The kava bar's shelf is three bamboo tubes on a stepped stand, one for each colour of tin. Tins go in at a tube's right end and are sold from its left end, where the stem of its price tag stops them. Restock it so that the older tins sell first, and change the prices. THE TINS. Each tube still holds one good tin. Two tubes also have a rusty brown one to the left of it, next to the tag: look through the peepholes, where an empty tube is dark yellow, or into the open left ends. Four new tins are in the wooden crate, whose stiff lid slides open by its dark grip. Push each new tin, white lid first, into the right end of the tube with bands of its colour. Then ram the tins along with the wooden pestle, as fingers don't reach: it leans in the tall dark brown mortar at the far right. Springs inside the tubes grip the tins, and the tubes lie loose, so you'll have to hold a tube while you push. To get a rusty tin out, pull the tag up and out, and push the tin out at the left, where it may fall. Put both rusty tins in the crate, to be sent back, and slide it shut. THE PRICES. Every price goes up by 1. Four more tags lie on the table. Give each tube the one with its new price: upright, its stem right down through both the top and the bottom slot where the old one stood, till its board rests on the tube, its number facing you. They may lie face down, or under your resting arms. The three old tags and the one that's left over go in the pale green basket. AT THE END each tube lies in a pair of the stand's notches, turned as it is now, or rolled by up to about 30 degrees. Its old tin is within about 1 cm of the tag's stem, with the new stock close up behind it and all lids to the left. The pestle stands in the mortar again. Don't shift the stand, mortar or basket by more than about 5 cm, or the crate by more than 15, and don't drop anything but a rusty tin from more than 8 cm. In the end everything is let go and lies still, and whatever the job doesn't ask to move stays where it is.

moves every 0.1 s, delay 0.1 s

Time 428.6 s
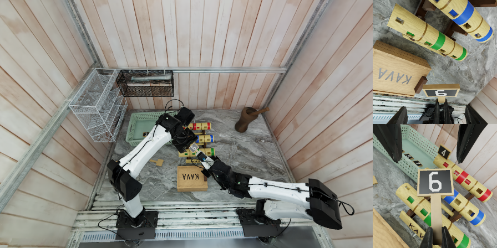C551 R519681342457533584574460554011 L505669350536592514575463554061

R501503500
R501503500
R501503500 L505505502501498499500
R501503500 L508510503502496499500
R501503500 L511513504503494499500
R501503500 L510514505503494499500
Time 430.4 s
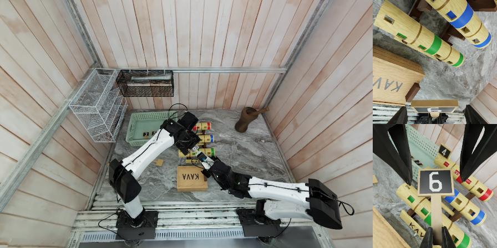C551 R519681342457533584574460554011 L509675352537591519571460558061

L501504501
L501502501
hold
hold
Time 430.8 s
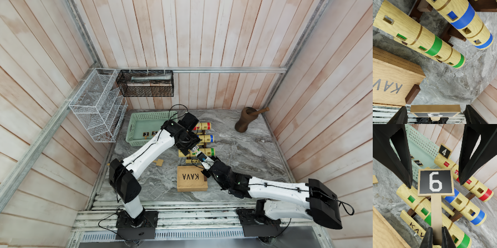C551 R519681342457533584574460554011 L509676352537591519571459558061

L500501500500500501471
L500501500500500501471
L500501500499500501485
L500501500499500500490
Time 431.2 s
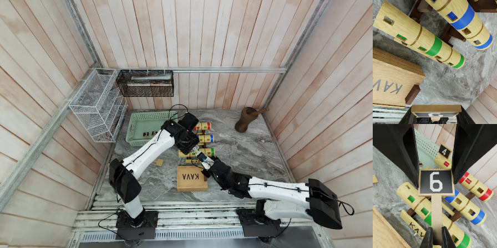C551 R519681342457533584574460554011 L509676352536591519571459558043

L500501500499500500490
L500501500499500500490
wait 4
R500500500500500499540
R500500500500500499540
R500500500500500500540
R500499500500500500523
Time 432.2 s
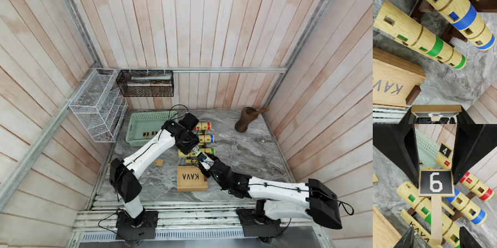C551 R519681342457534584574459554052 L509677352536592519571460558043

R500499500500500500516 L500497500
R500499500500500500505 L500498500
hold
hold
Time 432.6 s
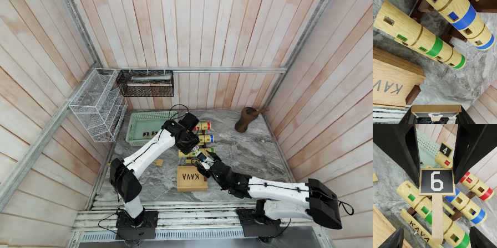C551 R519682342457534584573459554071 L509676352536591519571460558043

R500498500
R506493489502497504500 L496499504507502504490
R513489477503494508500 L492500509514503508490
R520487472504490509500 L489500514520504512490
R522486474504488509500 L487499516524505513490
R518497498501486501500 L486494518525505513490
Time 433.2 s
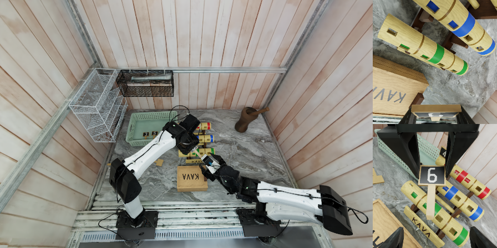C551 R525677335449527582573464558071 L507679354528592527576461552043

R514511517499484492500 L486491520526504512490
R508519523497485488500 L489490519522503510490
R501522520496480486500 L489491518522503510490
R497516519496476487500 L489491518523504510490
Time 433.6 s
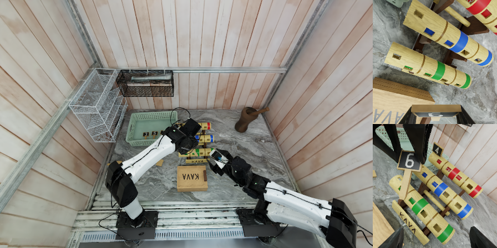C551 R532682344446534577565460564071 L504679358520588543582461542043

R496506518498479491500 L489491516521503509490
R497502521500478492500 L490489517522503509490
R496503521500476491500 L490487519523503510490
R498503521499479492500 L491489516521503509490
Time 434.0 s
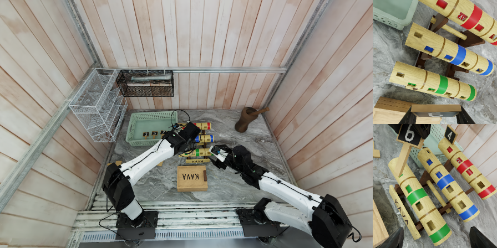C551 R535687352441544567552458574071 L501680360515583553587463534043

R500504522499479491500 L490488517522503510490
R501506522499477490500 L490486518523503510490
R501507519499480491500 L491486517522503509490
R504510521498480490500 L491484517523503509490
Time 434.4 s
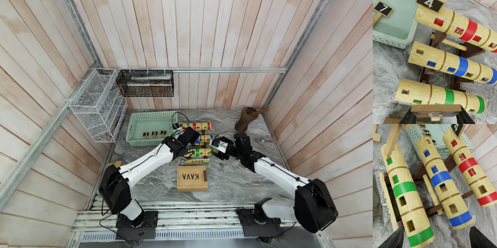C551 R538689363437552557536455582071 L499681363510576565591468524043

R504512520497479489500 L491483518524503509490
R504511518497481490500 L491483516522502508490
R506514520496482490500 L491482517523502508490
R506518518495481489500 L490481518524502509490
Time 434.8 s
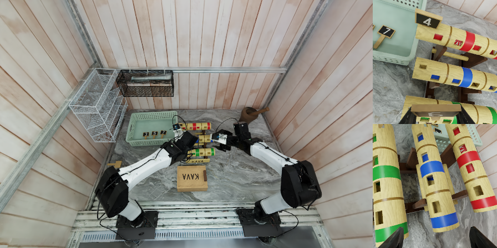C551 R541692374435560547519453586071 L496681367506566575595473516043

R504517517494483491500 L490481517523501508490
R497520509495486493500 L489479517523501508490
R490521499495489496500 L490477517523501507490
R485520497495492498500 L489478515522501506490
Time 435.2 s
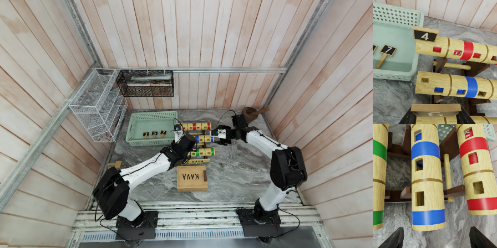C551 R543697383437568538504454589071 L495682370505555584598481507043

R485514497496494500500 L490477513519499504490
R485510497497495501500 L490477512518499503490
R487507498498496501500 L491477511517498502490
R487507500498497501500 L489480510515498502490
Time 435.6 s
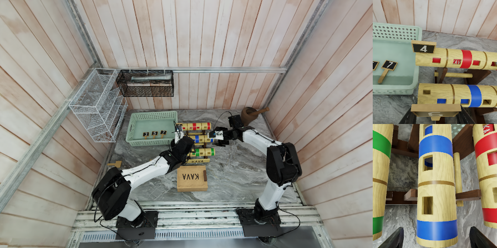C551 R541702383437570533499457590071 L494681372505545589599486501043

R486507501499497502500 L489481509514498502490
R487506501 L490482508513498502490
R488506502 L490484507513498502490
R488506501 L490485506512498502490
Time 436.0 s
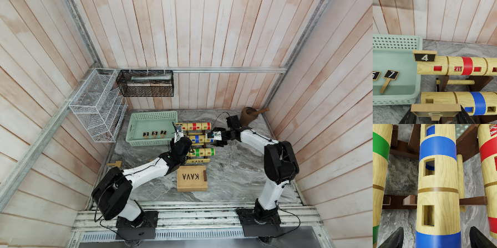C551 R539704384436570532498456590071 L493680374505537593599489499043

R489505500 L490486506511498501490
R491503500 L491486505509497500490
R493502499 L492487504507497499490
R495501499 L493489503506497499490
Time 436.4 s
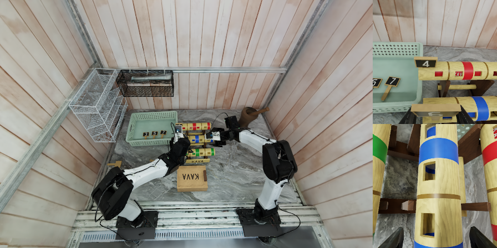C551 R537705384436570532497456590071 L492679375505533594600491497043

R495501499 L493491502505497499490
R495502499 L493491502505497499490
R495501498 L493492501505497499490
R496501498 L495494501504498499490
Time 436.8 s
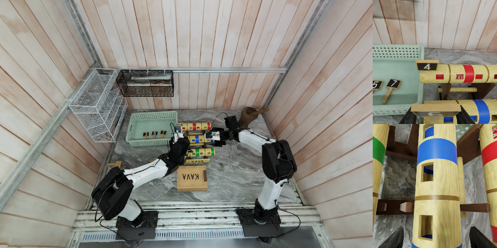C551 R536706385436570532497456590071 L491678376504530595600491499043

R498500498 L497494500
L499494500
L500496500
hold
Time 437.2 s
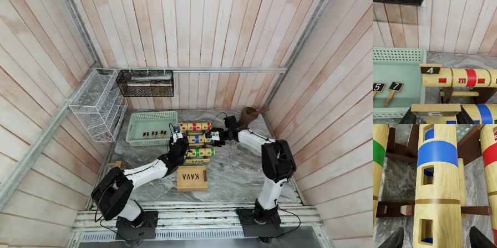C551 R536706385435570531497457590071 L490677376503527596600491500043

hold
hold
hold
hold
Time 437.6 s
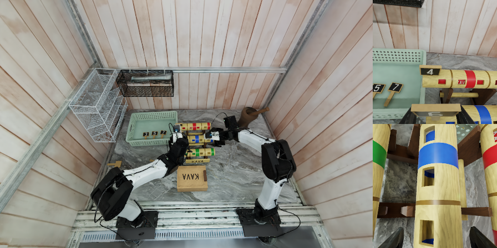C551 R536706384435569531497457590071 L490676376503527596600490500043

hold
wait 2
R500500500500500499463 L501504501
R500500501500500499463 L501506503499499501490
R500501501500500500481 L501508505
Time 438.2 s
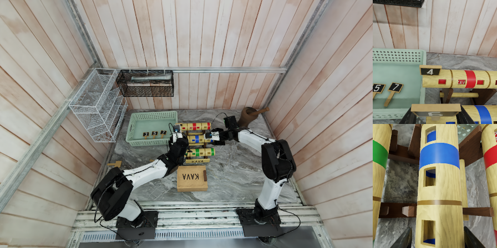C551 R536705384435569531497458590049 L490676376503527596600490500043

R501502500500500500489 L502510507499498501490
R500502500500500500489 L502511508499498502490
R500502500500500500489 L503509506
L502503505
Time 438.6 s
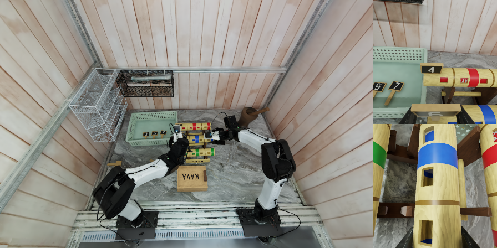C551 R536705384435569531497458591046 L490679377501528596600492501043

L502500504
L502500504
L502500504
L502500504
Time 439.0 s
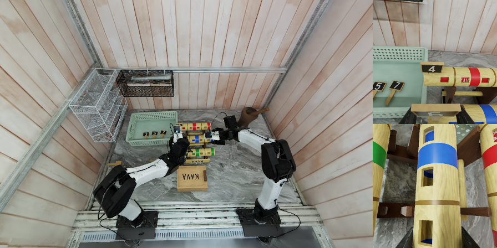C551 R536705384435569531497458591046 L490679377501528596600492501043

L502499503
L502497502
L501497501
hold
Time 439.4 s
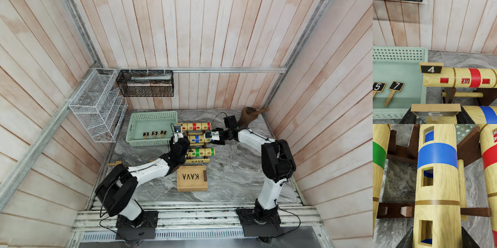C551 R535705384435569531497458591046 L491679378500528596600492502043

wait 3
L501504501
L501507501499500501490
L501510502498499502490
L501511502
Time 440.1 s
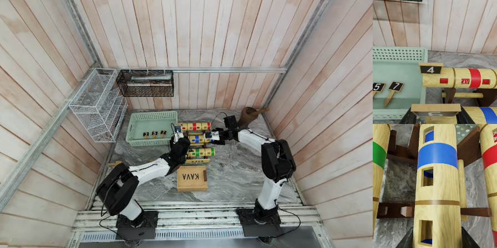C551 R535705384435569531497458591046 L491681378500529596600493502043

L501512503498499502490
L501515503497500503490
L501517504496500503490
L501520504495500504490
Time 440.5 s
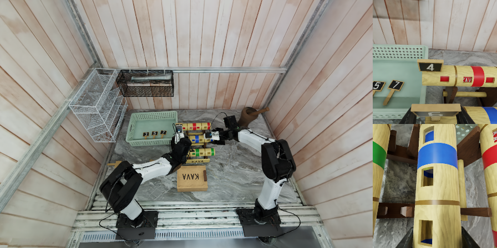C551 R535705384435569531497457590046 L491683380498529596600495503043

L502519503495500504490
L502518503495500503490
L500513501496500503490
L500513500496500502490
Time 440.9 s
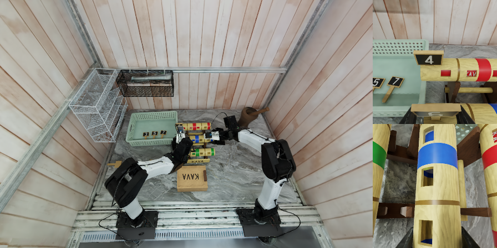C551 R535705384434569531497457590046 L492688381497532595600498504043

L500513500496501502490
L501514501496501503490
L501512500496501502490
L501511500496501502490
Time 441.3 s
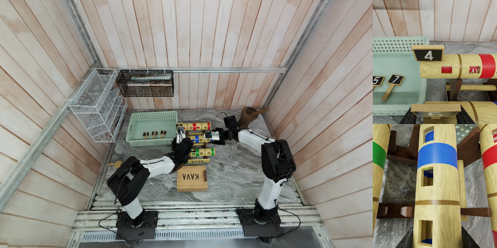C551 R535705384434569531497457590046 L492690381496534594600500505043

L501511500497501502490
L501512501496501502490
L501512501497501502490
L501508500497501501490
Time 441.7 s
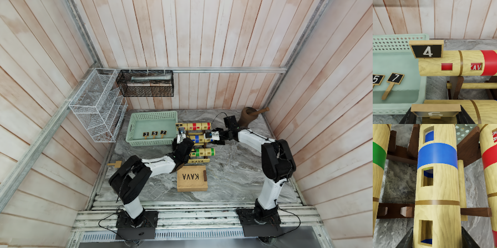C551 R535705384434569531497458591046 L492692382495535594600501505043

L501506499
L501505499
L501505499
L501506499
L501505499
L500505499
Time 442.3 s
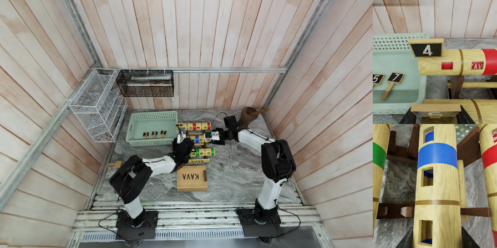C551 R535705384434569531498458591046 L492693382495535593600502505043

L500505499
L500505499
L500505499
L500505499
L500505499
R501501500500500499527 L500504499499500501520
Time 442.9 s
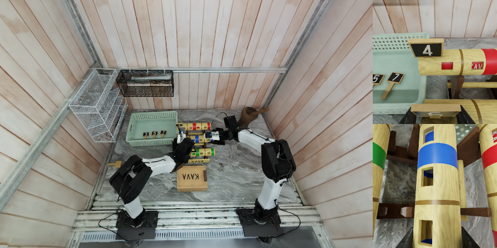C551 R535705384434569531498458591046 L492693382495536593600502505043

R501501500500500499527 L500504499499500501520
R501500500500500499518 L500503499499500501514
R501496500 L499497499
R500494500 L499494500503498499500
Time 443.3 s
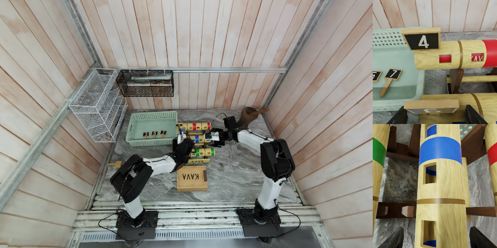C551 R536707384435570530498459591071 L493696382496539592600503502061

R500494500 L499493500503498499500
R510484496503502500500 L500490488503501498500
R521474492505505501500 L502485476504504497500
R526463487506507502500 L500481466505506497500
R527453487508508502500 L503475462506507496500
R506454490505507502500 L492472469506505499500
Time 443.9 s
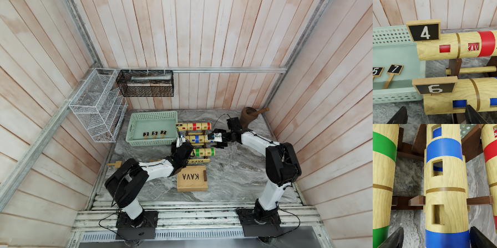C551 R540702381436569534500455589071 L492694375500539592600503499061

R486463489499505502500 L480474475505503503500
R473472489494505502500 L469477478504502508500
R475477492494504502500 L474486484502501509500
R474474495495505502500 L470489485501501512500
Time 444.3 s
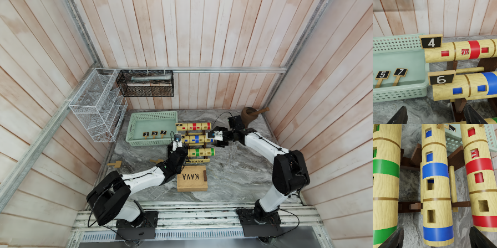C551 R534692377436568536503455589071 L487684366505533594600503494061

R473473495494506502500 L467491484500501514500
R465470494494506502500 L460489480499502516500
R474477496495505502500 L471491485499502512500
R474485496494506501500 L473492485499503513500
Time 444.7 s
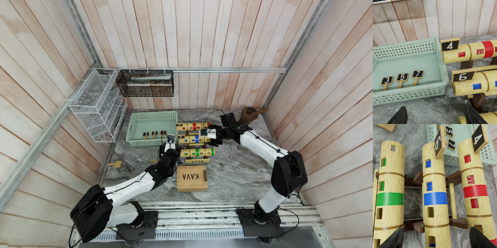C551 R525685375436568535504457590071 L477679362501531595599511495061

R472493495492507501500 L472497483497504515500
R463492494491507501500 L465496479497504517500
R471491496494505501500 L474496484498503513500
R471491498494506502500 L475497484498504514500
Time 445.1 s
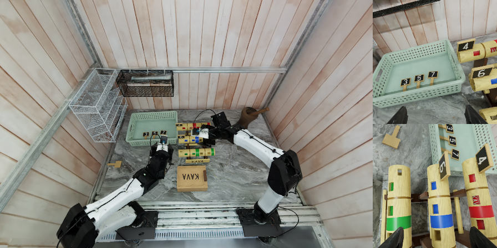C551 R515683372437570532506463593071 L467674358499529596598520495061

R470493498494507501500 L474500484496504516500
R461494496493507502500 L466497480497504517500
R469495496495505502500 L476496484498504513500
R470495497495506502500 L478499484497505514500
